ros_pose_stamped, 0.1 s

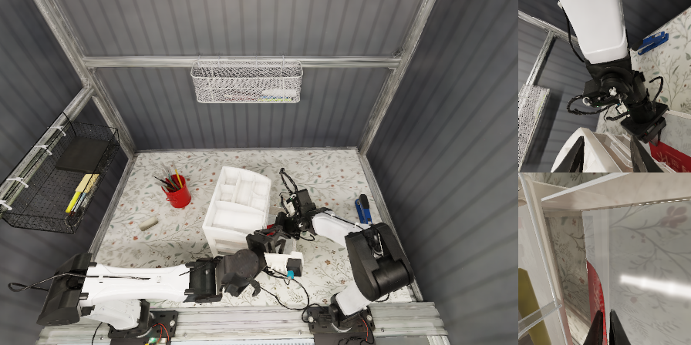R 284 -113 53, 19 61 -77, -18 -75 -64, 5. L 165 -113 268, 72 -65 -22, -45 -20 -87, 43. Camera -118 -56 886, 63 -1 -77, -2 -100 -1
right_pose: {position: {x: 0.2836, y: -0.1126, z: 0.0525}, orientation: {x: -0.933, y: 0.117, z: -0.060, w: 0.335}}
right_gripper: {position: 0.0050}
left_pose: {position: {x: 0.1647, y: -0.1135, z: 0.2678}, orientation: {x: -0.473, y: 0.623, z: -0.612, w: 0.114}}
left_gripper: {position: 0.0434}

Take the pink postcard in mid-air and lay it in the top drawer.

right_pose: {position: {x: 0.2850, y: -0.1077, z: 0.0577}, orientation: {x: -0.924, y: 0.112, z: -0.067, w: 0.360}}
right_gripper: {position: 0.0000}
left_pose: {position: {x: 0.1647, y: -0.1134, z: 0.2679}, orientation: {x: -0.473, y: 0.623, z: -0.612, w: 0.115}}
left_gripper: {position: 0.0444}
